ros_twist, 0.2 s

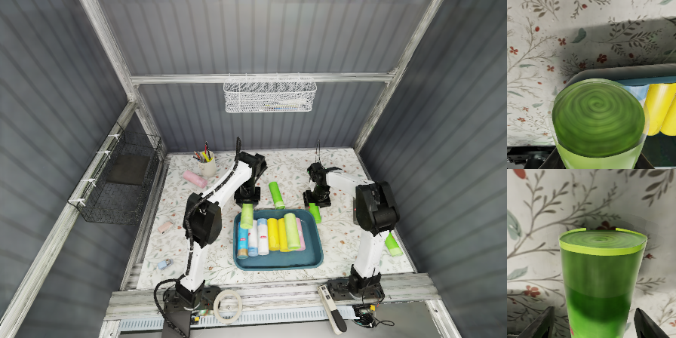R 354 -227 27, 0 1 -100, -4 -100 -1, 72. L 304 89 142, -16 2 -99, -9 -100 0, 39. Camera -124 90 908, 63 -4 -77, -6 -100 0

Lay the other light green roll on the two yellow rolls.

right_twist: {linear: {x: 0.000, y: 0.000, z: 0.000}, angular: {x: 0.00, y: 0.00, z: 0.00}}
right_gripper: {position: 0.072}
left_twist: {linear: {x: -0.144, y: -0.241, z: 0.004}, angular: {x: 0.02, y: -0.02, z: 0.03}}
left_gripper: {position: 0.000}
